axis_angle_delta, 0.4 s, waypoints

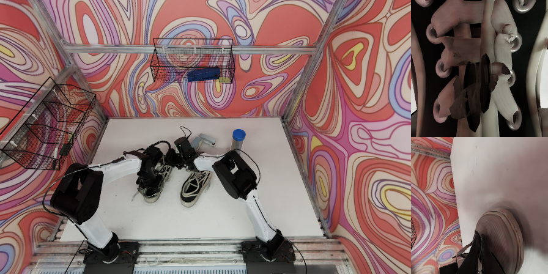R 401 146 50, 28 80 -54, -7 -54 -84, 3. L 263 185 24, -1 -1 -100, -26 -97 1, 39. Camera -118 -57 873, 63 -1 -78, -1 -100 0

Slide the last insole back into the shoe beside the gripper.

right position: -1.2 -1.0 -2.7; rotation: -0.70 0.71 -0.02 5.5; gripper: 0.3
left position: -0.1 0.2 0.8; rotation: 0.59 0.42 0.69 1.1; gripper: 4.0
